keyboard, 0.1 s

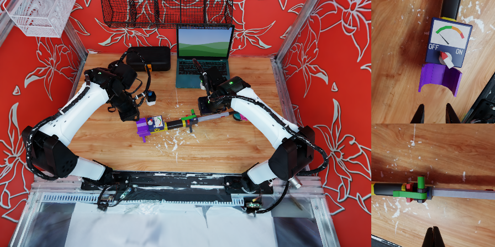R 86 697 422, -22 94 27, 96 16 25, 0. L -199 699 391, 19 98 4, 39 -4 -92, 26. Camera 869, 1 89 46, 100 -1 0

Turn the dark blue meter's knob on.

R> d8 r2 i1 q1 j2 L> d2 q2 j1 x1
